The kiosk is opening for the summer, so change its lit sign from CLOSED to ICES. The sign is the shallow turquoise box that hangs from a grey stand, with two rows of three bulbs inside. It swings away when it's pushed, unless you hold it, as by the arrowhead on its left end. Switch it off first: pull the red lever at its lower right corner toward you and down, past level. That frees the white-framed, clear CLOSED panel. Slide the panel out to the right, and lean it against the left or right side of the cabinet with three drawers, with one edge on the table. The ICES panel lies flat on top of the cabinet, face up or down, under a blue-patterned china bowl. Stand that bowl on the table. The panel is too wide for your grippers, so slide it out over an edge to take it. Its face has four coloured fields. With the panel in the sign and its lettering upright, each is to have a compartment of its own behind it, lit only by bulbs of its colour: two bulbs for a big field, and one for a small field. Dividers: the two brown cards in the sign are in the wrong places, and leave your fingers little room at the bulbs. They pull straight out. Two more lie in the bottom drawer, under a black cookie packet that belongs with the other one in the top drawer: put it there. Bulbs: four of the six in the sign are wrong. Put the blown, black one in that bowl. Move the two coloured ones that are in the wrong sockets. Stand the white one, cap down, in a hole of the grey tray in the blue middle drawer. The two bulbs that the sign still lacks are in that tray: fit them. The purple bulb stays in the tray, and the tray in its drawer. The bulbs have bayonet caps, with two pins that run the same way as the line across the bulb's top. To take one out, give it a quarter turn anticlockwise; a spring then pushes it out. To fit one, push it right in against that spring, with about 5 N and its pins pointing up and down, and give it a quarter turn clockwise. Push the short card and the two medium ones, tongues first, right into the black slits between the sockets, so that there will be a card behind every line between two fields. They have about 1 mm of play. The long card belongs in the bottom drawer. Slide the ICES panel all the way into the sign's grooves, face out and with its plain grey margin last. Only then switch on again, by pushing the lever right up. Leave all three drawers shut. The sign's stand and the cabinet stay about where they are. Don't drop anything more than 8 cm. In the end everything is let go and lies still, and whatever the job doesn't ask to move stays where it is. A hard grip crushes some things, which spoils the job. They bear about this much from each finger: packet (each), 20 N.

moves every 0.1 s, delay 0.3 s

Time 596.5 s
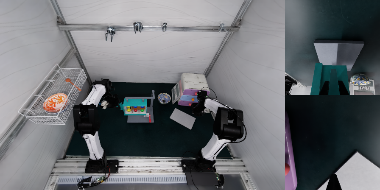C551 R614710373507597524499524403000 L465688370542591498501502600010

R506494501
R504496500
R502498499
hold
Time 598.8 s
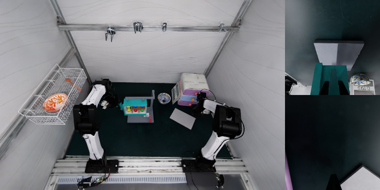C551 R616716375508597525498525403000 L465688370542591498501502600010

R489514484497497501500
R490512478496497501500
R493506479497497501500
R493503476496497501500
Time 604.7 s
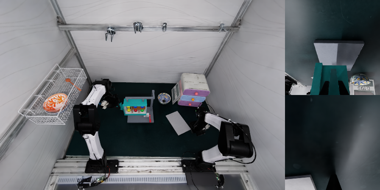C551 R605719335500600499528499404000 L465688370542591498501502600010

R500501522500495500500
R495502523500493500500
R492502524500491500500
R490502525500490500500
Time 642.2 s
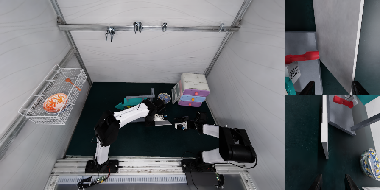C551 R567704351424547545499430572034 L520697344505598517504516401050

R496503498501500499500 L491522478486504508500
R496502498 L491523477486504508500
R496503497 L491523476485504508500
R496503497 L491523476485504507500
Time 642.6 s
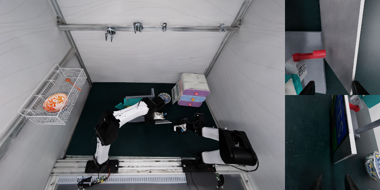C551 R565706347424548544498431572034 L520695347506598517504517402050

R498502499 L491523476485504507500
R499500502 L491523476485504507500
R500500503 L491524474484504508500
R500500502 L491525473484504508500
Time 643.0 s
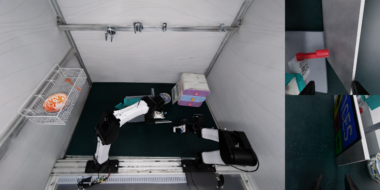C551 R564707345424548543498431573034 L520694348505598517504517402050

L491526471484505508500
L491527470484505508500
L492527469484505508500
L491527469484505508500
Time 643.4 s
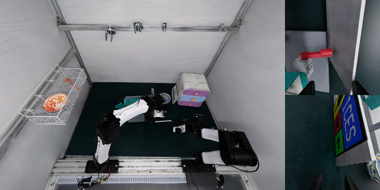C551 R564707346424548544498431572034 L520693349506598518505517402050

L491525472485504508500
L491523474487504508500
L491522475488504508500
L490521476489503508500
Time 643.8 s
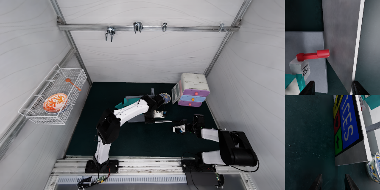C551 R564707346424548544498430572034 L521694348506599514504514401050

L490521476489503508500
L490521476489503508500
L490521477489503508500
L490521477489503508500
L490521477489503508500
L491521477489503508500
L491521477489503508500
L490521477489503508500
L490521477489503508500
L500500500500500500500
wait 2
L500504495
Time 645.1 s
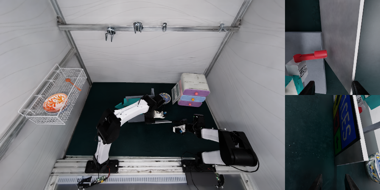C551 R564707346424548545498430571034 L521695348506599513504513401050

L500506492497501501500
L500507491496502501500
L500507490496502501500
L500507490496502501500
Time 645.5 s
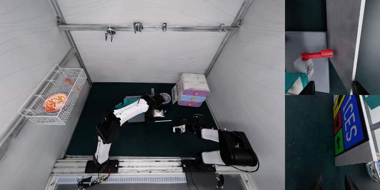C551 R564707346424548545498430571034 L521693350506598516505516401050

L500508489496502501500
L500508489496502501500
L500508489496502501500
L500508489495502501500
R501499504496499500500 L500508489495502501500
R501497507492499499500 L500508489496502501500
R502495512489498499500 L500508489495502501500
R503496514487498499500 L500508488495502501500
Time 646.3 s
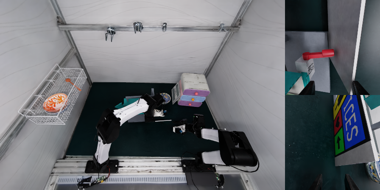C551 R564707346424548544498430572034 L521693350506598517505517402050

R503500510484497499500 L500508488495502501500
R503502506482497499500 L500508488495502501500
R503501505482497499500 L500508488495502501500
R503501505482497500500 L500508488495502501500
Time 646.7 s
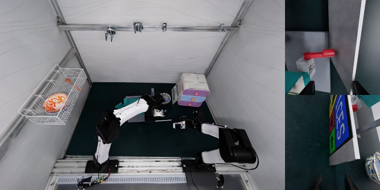C551 R564704350424552539496436577034 L521693350506598517505517402050

R502503501486498500500 L500508488495502501500
R502504497490499500500 L500509488495502501500
R498507495493500500500 L500508488495502501500
R495509500496500500500 L500508488495502501500
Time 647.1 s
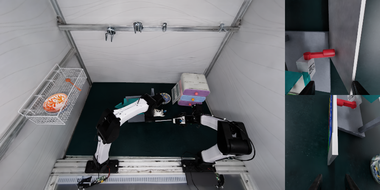C551 R564703354424557530493447585034 L521693351506598518505517402050

R492511503 L500508488495502501500
R490514505 L500509488495502501500
R489515505 L500509488495502501500
R490516506 L500509488495502501500
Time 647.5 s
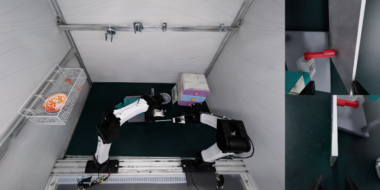C551 R563703353423558526493451587034 L521693351506598518505517402050

R491515506 L500509487495502501500
R493513506 L500509487495502501500
R494512506 L500509487495502501500
R494511505 L500509487495502501500
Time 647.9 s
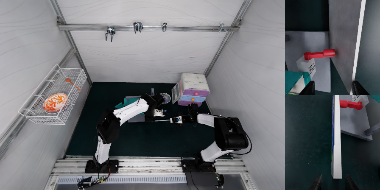C551 R559706354423558525492452587034 L521693351506598518505517402050

R494512504 L500509487495502501500
R495513504 L500509487495502501500
R497512504 L500509487495502501500
R499510503 L500509487495502501500
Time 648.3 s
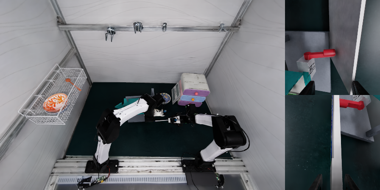C551 R557708355423558525492452587034 L521693351506598518505518402050

R500508502 L500509487495502501500
R500507501 L500509487495502501500
R501507501 L500509487495502501500
R501507500 L500509487495502501500
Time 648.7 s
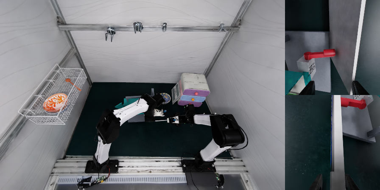C551 R555709356423558526493452587034 L521693351506598518505518402050

R501506500 L500509487494502501500
R501504500 L500509487494502501500
L500509487494502501500
L500509487494502501500
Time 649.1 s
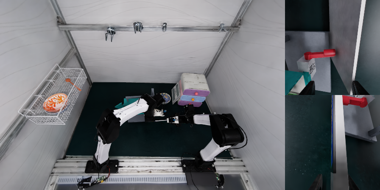C551 R555711356423559526493453588034 L521693351506598518505518402050

L500509487494502501500
L500509486494502501500
L500509486494502501500
L500509486494502501500
R500499501500500500492 L500510486494502501500
R500499502500500500492 L500510486494502501500
R500499502500500500469 L500509486494502501500
R500499502500500500474 L500509486494502501500
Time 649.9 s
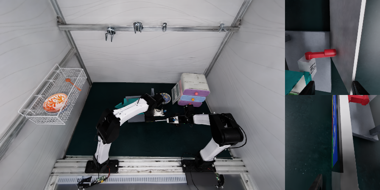C551 R555711356424559526493453588031 L521693351506598518505518402050

R500498502500500500491 L500510486494502501500
R500498501 L496511481492503503500
R500498502 L492512475489503505500
R500498502 L491511476490503505500
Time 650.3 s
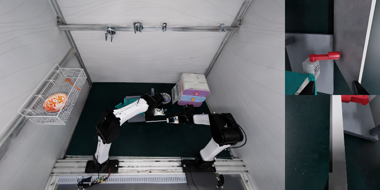C551 R555711356424559526493453588004 L522692353509597522506521402050

R500498502 L492507479491502505500
R500498502 L493504483493502504500
R500499502 L495502486494501503500
R500499502 L496502487495501502500
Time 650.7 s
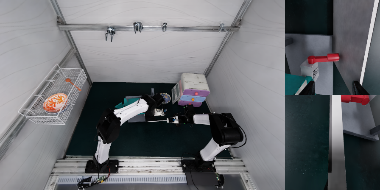C551 R555711356424560525493454588004 L522694352508598520506519402050

R500499502 L496502489495501502500
R500499503 L497501490496501502500
R501499503 L497501491497501502500
R501499503 L498501492497501501500
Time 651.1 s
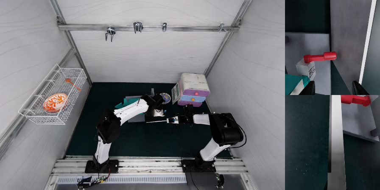C551 R555711356423560524492453588004 L521694351507598518506517402049

R501499504 L499501494
R501499504 L499501494
R501499504 L499501495
R501498504 L499501495
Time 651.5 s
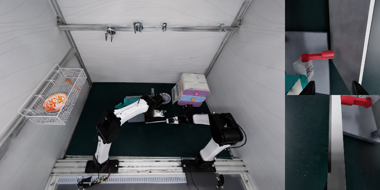C551 R555711355423560524491454588004 L520695350506598517505516401049

R501498504 L499500495
R501498504 L499501495
R502498504 L499501496
R501498504 L499501496
R501498504 L499501496
R501498504 L499501496
R501499504 L499500496
R501498504 L499500496
R501498503 L499501496
R501499503 L499501496
R501499503 L499495496
R501498503 L499490497
R501498503 L499485497
R501498503 L500481498
R501498503 L501481499
R500500499504497500497 L504477512505499498500
R499499500505496500497 L504475523511497496500
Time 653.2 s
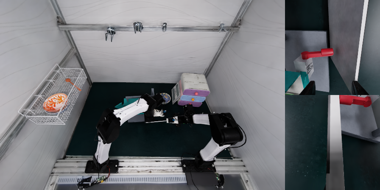C551 R555711356424560524495456590004 L519692346504599510504510401048

R500499500506496500497 L503476522514497495500
R500499500505496500497 L502477518514496495500
R499500499504497500497 L502473515516496494500
R499500499503498500497 L498471514516492492500
